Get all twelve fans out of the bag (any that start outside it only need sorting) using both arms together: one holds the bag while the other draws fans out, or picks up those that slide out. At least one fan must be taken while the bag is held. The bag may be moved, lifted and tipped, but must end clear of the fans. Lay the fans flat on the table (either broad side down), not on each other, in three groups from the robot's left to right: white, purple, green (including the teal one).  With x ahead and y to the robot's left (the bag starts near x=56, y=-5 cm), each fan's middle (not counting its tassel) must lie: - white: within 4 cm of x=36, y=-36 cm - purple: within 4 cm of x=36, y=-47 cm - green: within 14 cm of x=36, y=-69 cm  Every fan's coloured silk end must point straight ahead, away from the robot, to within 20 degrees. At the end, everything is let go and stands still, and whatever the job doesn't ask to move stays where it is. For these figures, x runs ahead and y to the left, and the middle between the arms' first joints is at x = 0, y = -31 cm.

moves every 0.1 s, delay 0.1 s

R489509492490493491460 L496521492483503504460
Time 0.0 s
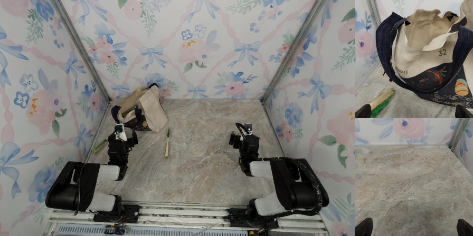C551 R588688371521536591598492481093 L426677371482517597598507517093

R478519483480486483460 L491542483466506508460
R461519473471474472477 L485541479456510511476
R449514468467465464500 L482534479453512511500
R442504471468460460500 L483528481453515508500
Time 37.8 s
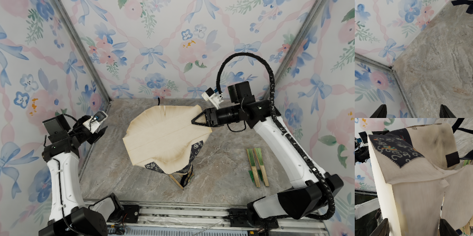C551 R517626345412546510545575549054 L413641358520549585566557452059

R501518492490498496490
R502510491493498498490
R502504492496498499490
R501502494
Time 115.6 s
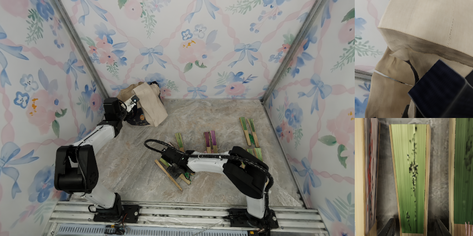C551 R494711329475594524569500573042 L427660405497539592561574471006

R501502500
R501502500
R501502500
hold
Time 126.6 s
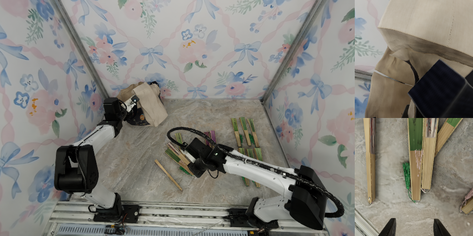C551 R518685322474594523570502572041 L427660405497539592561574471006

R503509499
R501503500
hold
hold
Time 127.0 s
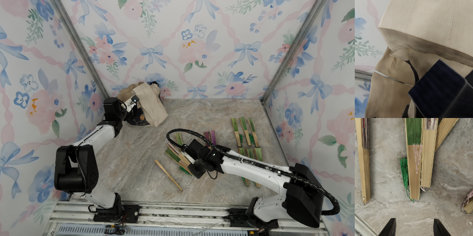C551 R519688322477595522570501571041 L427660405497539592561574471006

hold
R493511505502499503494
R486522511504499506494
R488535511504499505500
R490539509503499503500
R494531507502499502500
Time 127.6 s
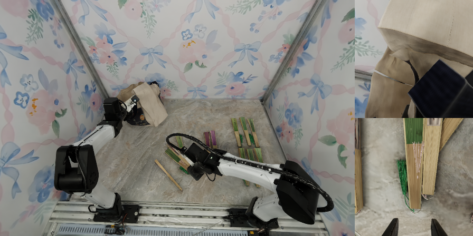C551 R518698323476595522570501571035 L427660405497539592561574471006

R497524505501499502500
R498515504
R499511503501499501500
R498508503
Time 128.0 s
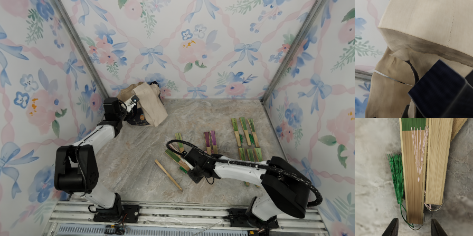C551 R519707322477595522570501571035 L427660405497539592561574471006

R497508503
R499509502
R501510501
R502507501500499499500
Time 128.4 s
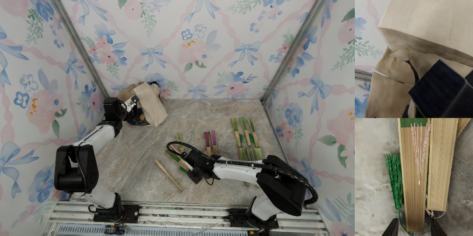C551 R519709322477595522570501571035 L427660405497539592561574471006

R502504501
R499502504
R498502505
R496502507
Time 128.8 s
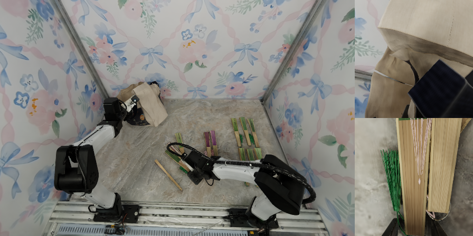C551 R519711322477595522570501571035 L427660405497539592561574471006

R493500509
R491499511
R490499511
R494500508
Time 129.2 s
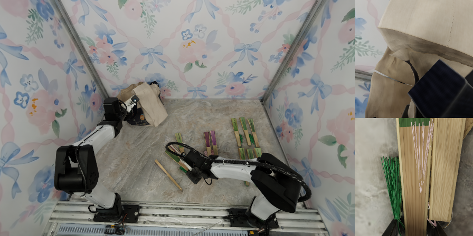C551 R517712323477595522570501571035 L427660405497539592561574471006

R497501506
R499501504
R499501504
R499501504
R499501504
R499501504
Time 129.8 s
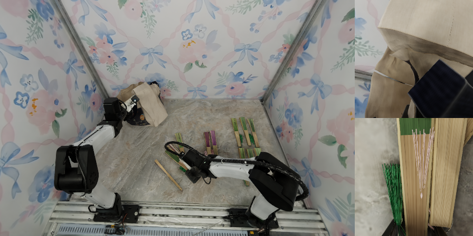C551 R516712324477595522570501571035 L427660405497539592561574471006

R499501504
R500501503
R501501502
R502501500
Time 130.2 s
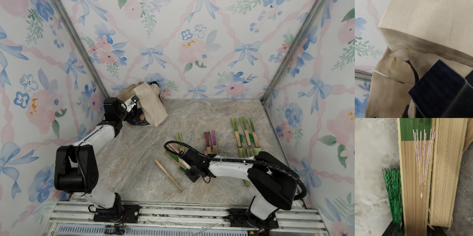C551 R516712325476595522569500572035 L427660405497539592561574471006

R502501500
R502501500499500499472
R502501500499500499472
R503501500499500499487
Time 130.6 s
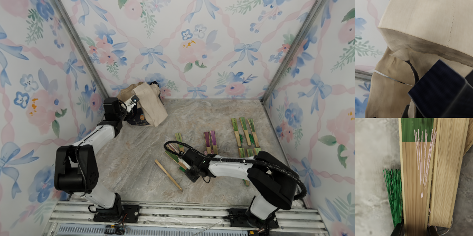C551 R515712325476595522569501572021 L427660405497539592561574471006

R503501499500501499487
R503501499500501499487
R503501499
R503501499
R503501499
R503501500
R503501500
R502501500
R502501500
R502501500
R502501500
R502501500
R502501500
R506488497
R509476495502500501490
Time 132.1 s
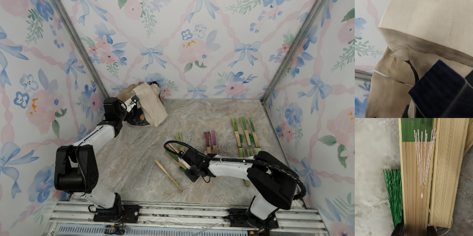C551 R515712325476595522569501572021 L427660405497539592561574471006

R512457493
R510440494503500505490
R520437502503503506490
R531440509502506506490
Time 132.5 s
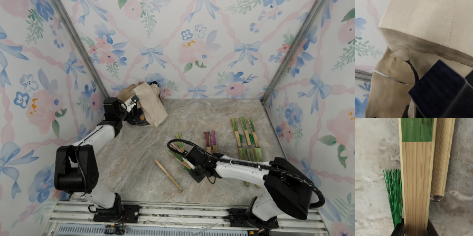C551 R522703323479595524570497571021 L427660405497539592561574471006

R552456513500510504490
R564469512499510503490
R570479510499510503490
R572488505498508502490
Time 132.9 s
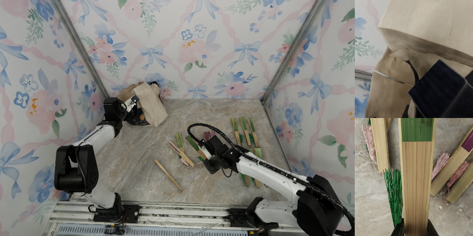C551 R542691329484594530583496556021 L427660405497539592561574471006

R570492505498507503490
R567492508499506504490
R566494511500506505490
R565494515502505506490
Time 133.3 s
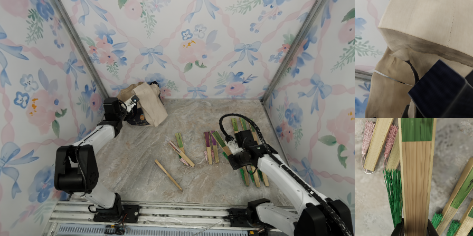C551 R572691332493596528594496535021 L427660405497539592561574471006

R565496518504506506490
R565496522505506505490
R561493528509506504490
R560490534511506503490
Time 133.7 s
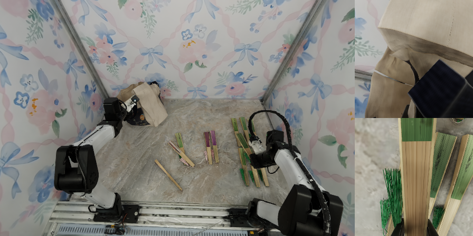C551 R598695331496597522599501514021 L427660405497539592561574471006

R558491535513506502490
R560492536513507501490
R555496537515506499490
R552498540516504498490
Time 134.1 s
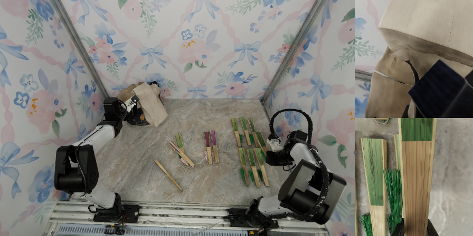C551 R619698334499597523600501497021 L427660405497539592561574471006

R531506536515500498490
R515512533514496497490
R502512526512494498490
R495515519510494501490
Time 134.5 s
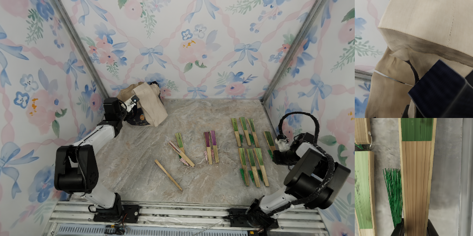C551 R630705338503596527600499491021 L427660405497539592561574471006

R492511515508494502490
R491507513507495503490
R492500513506495502490
R492498512505495503490
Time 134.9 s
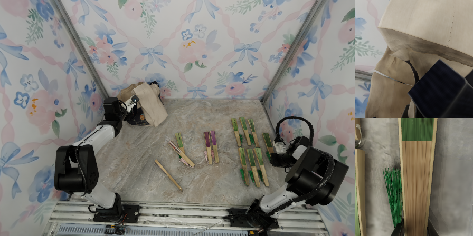C551 R629711338503596529600499491021 L427660405497539592561574471006

R492496511505495503514
R492496511505495503512
R492495511505495503510
R492495511505495502500
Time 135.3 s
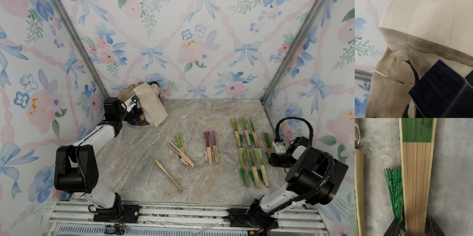C551 R629711339503596529600500491033 L427660405497539592561574471006

R493495511505495502500
R495495509504496502500
R497496506503498501500
R500497505
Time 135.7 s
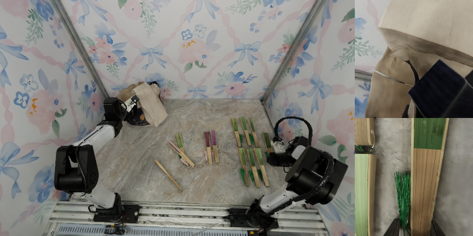C551 R627711340499595532600502495033 L427660405497539592561574471006

R501497504
R502497502
R502497502
R502498501
R502498502
R503498501
R502498501
R502498501
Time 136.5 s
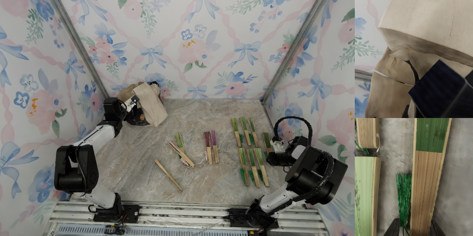C551 R627711341498595532600503496033 L427660405497539592561574471006

R502499500
R502499500
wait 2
R495487492497500502500
R488475485493500504500
R477454487494498503500
R466440490496496501500
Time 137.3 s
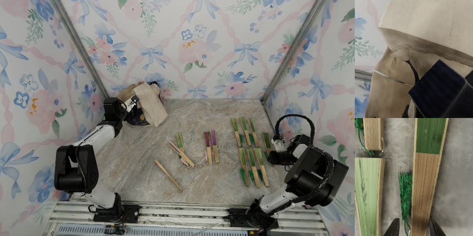C551 R626706341498595532600503496033 L427660405497539592561574471006

R444451494497492501500
R428468494496490501500
R418488489493490502500
R417497485492491502500
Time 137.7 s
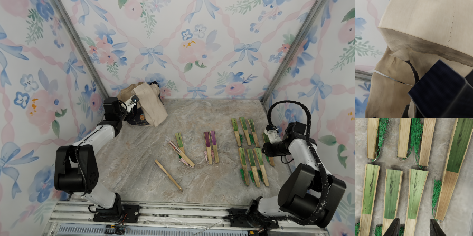C551 R609688345497593536599499511033 L427660405497539592561574471006

R420502482492493502500
R423502484493494501500
R424503487493494500515
R426503489494494499515
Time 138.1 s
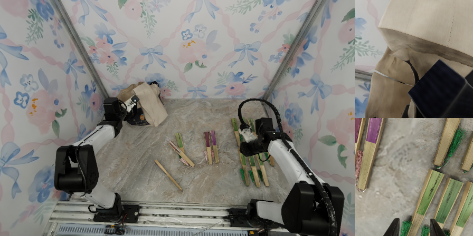C551 R580685344489595531595501530036 L427660405497539592561574471006

R426504492496494498508
R427504497497494498500
R426506499498493498500
R426506502499493498500
